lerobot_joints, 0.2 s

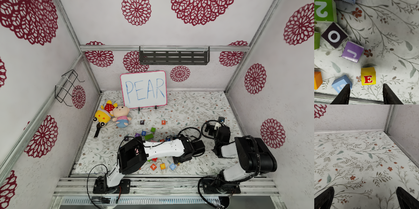R joints -3 91 13 57 10 2, 360 -350 80, 92 -21 -32, -21 -98 4, 93. L joints -74 120 93 -61 -7 -88, 140 -83 58, 15 -2 -99, 24 -97 5, 46. Camera -125 51 884, 64 0 -77, 0 -100 0
{"right_j1.pos": -3.4, "right_j2.pos": 91.4, "right_j3.pos": 13.3, "right_j4.pos": 56.6, "right_j5.pos": 10.0, "right_j6.pos": 1.7, "right_grip.pos": 100, "left_j1.pos": -73.7, "left_j2.pos": 119.5, "left_j3.pos": 93.3, "left_j4.pos": -60.5, "left_j5.pos": -7.5, "left_j6.pos": -88.1, "left_grip.pos": 50}

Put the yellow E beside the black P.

{"right_j1.pos": -3.4, "right_j2.pos": 91.4, "right_j3.pos": 13.3, "right_j4.pos": 56.6, "right_j5.pos": 10.0, "right_j6.pos": 1.7, "right_grip.pos": 100, "left_j1.pos": -75.2, "left_j2.pos": 120.5, "left_j3.pos": 94.4, "left_j4.pos": -60.6, "left_j5.pos": -8.5, "left_j6.pos": -93.0, "left_grip.pos": 51}
